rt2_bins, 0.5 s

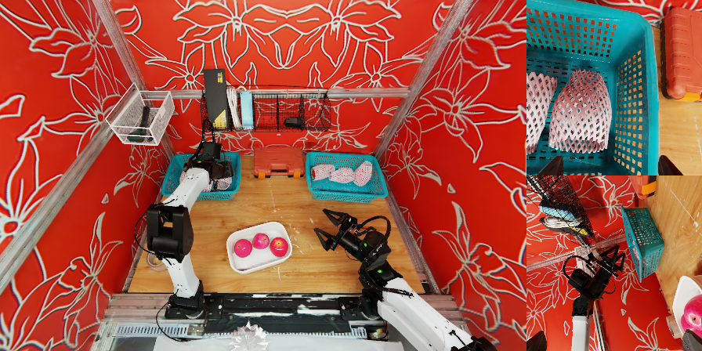R 241 -145 183, 72 69 -6, -24 17 -96, 95. L 494 243 166, 63 -8 -77, 10 -98 19, 69. Camera -126 57 875, 64 1 -77, 1 -100 -1

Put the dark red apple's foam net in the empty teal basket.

0 128 128 128 128 128 128 6 106 131 153 127 128 129 0
